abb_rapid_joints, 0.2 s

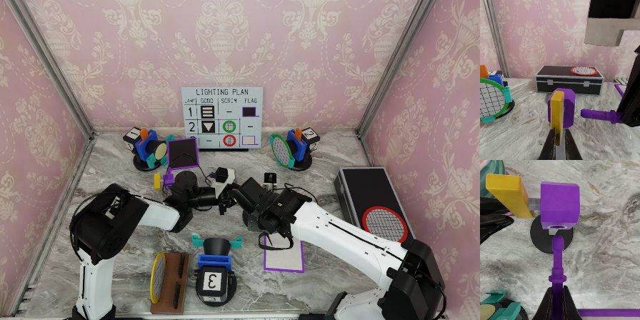R joints 48 80 65 -56 23 49, 250 -124 162, 48 -4 -88, -8 -100 0, 10. L joints -34 118 54 65 49 -1, 334 -75 164, 12 -99 0, -99 -12 1, 9. Camera -127 -39 879, 63 -1 -77, -1 -100 1
T_ROB_R: MoveAbsJ [48.0,80.2,65.4,-56.1,22.6,49.4], vmax, fine, tool0;
T_ROB_R: g_MoveTo 9.8;
T_ROB_L: MoveAbsJ [-33.5,117.8,54.3,64.5,49.0,-1.2], vmax, fine, tool0;
T_ROB_L: g_MoveTo 9.2;

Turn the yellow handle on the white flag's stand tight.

T_ROB_R: MoveAbsJ [48.1,80.1,65.6,-56.3,22.7,49.7], vmax, fine, tool0;
T_ROB_R: g_MoveTo 0.0;
T_ROB_L: g_MoveTo 8.1;
